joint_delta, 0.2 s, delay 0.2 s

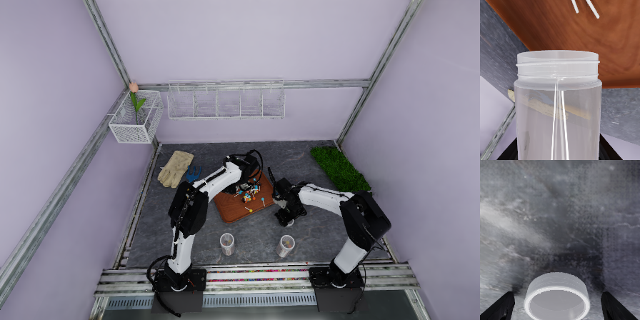R joints 32 99 58 -50 0 0, 236 -154 13, -2 -1 -100, 53 -85 0, 79. L joints -38 115 96 -68 -35 57, 371 144 115, 37 44 -82, -93 15 -34, 55. Camera -130 74 894, 64 -1 -77, -2 -100 0

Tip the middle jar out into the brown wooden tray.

R500492505479500500501 L513456454576588552486
